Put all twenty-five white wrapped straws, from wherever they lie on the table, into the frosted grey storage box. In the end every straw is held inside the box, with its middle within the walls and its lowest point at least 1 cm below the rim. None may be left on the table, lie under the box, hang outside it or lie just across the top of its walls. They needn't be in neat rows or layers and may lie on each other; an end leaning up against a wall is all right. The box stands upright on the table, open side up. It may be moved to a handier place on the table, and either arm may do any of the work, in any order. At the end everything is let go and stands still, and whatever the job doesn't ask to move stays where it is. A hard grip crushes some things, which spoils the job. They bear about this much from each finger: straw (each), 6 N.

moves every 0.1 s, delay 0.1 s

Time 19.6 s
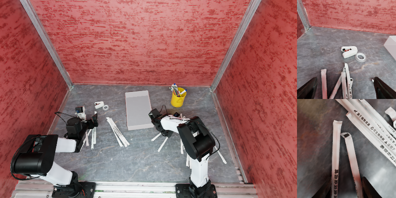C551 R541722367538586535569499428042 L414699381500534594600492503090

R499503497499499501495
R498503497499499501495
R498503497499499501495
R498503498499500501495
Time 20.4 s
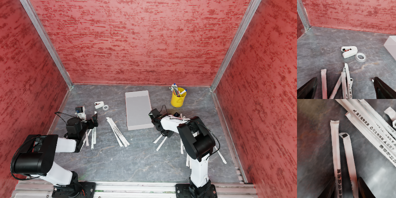C551 R541722367538586534569498428031 L414699381500534594600492503090

R498503498499499501495
R498503498499499501495
R497498500500499502495
R496492501502499502495
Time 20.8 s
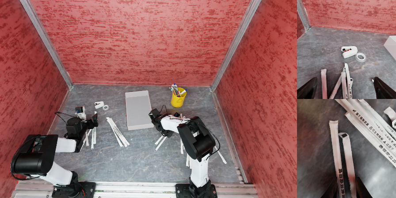C551 R542722367538586534569498428025 L414699381500534594600492503090

R495487502503499503495
R495481504505499504495
R495466505505499504495
R495452505506500503495
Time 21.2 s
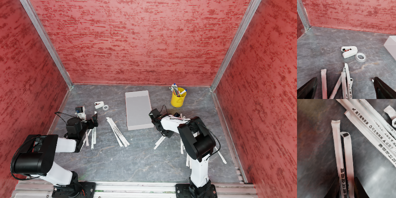C551 R541721366535588533569499428019 L414699381500534594600492503090

R498453507506500501495
R498457512509500500495
R500466512509500500495
R501472511508500499495
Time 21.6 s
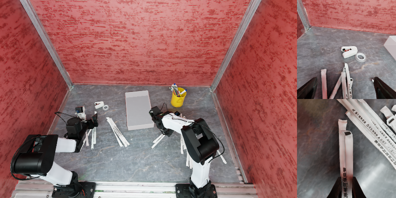C551 R540717365533589531569499428014 L414699381500534594600492503090

R501473512509500499495
R501472513509500499495
R501474513509500499509
R501480511508501498500
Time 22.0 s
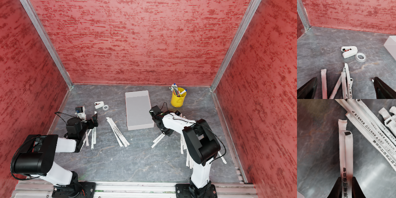C551 R539712366532588534569503428014 L414699381500534594600492503090

R503490506504501497500
R503499502
R501502500
R500503500
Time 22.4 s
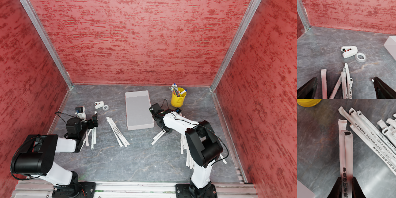C551 R540709368534586538569504428014 L414699381500534594600492503090

R499503500
R499503500
R499503500
R499504499
R499504499
R500503499
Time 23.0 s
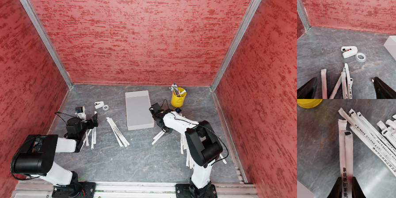C551 R540709368535586538569504428014 L414699381500534594600492503090

R500502499
hold
hold
R498485501500495500500
R497469503500491500500
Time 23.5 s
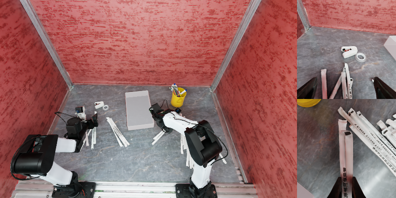C551 R540709368535586537569503428014 L414699381500534594600492503090

R485458515501483499500
R474452526502477500500
R467463532501474500500
R467479531500474499500
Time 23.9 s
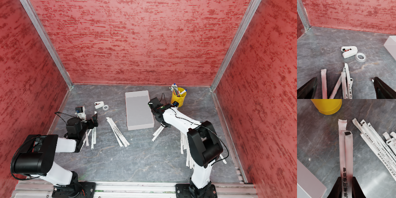C551 R535696376529584546580505440014 L414699381500534594600492503090

R470496525497477497500
R468506525496477497500
R465504529498477498500
R463499530500477500500
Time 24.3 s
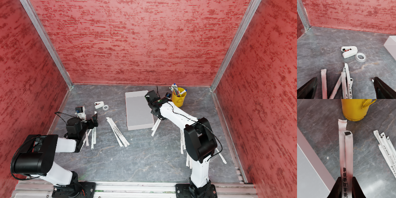C551 R527696385523585548590499457014 L414699381500534594600492503090

R461497532501477501500
R460497533502476501500
R461498532502477501500
R461501532502477501500
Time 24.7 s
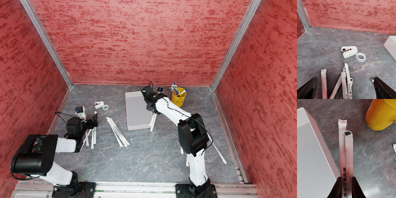C551 R518696395515584552597498475014 L414699381500534594600492503090

R460502533502476501500
R461502532502477501500
R463511530502476502500
R465519528502476502500
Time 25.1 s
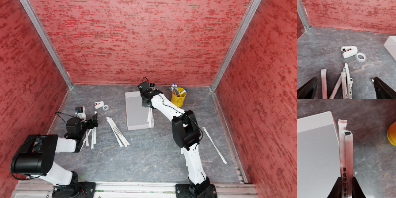C551 R509698405506584554600497494014 L414699381500534594600492503090

R468522524502477502500
R472529520502483502500
R478532517503488503500
R483525514504493504500
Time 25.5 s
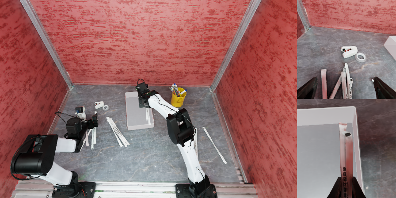C551 R503708409499585552599495510014 L414699381500534594600492503090

R486522511504495505500
R489522507503496504500
R490517505502496504514
R491513504502496504514
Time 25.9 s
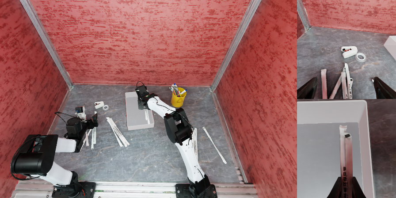C551 R502714411497584554599496511019 L414699381500534594600492503090

R492508502501497503509
R493505502501497503500
R493504502501497503500
R493504502501497503500
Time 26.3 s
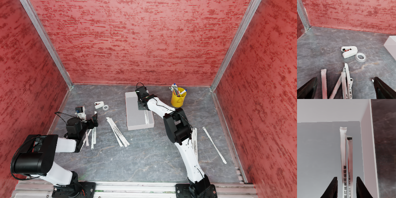C551 R501715412496584555599497512027 L414699381500534594600492503090

R494487501501497503500
R496470500
R498448500
R498426501
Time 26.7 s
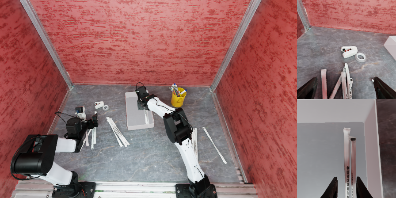C551 R500712412494584554599498514027 L414699381500534594600492503090

R500437500
R503459495
R507483490497500498500
R506488492497500498500
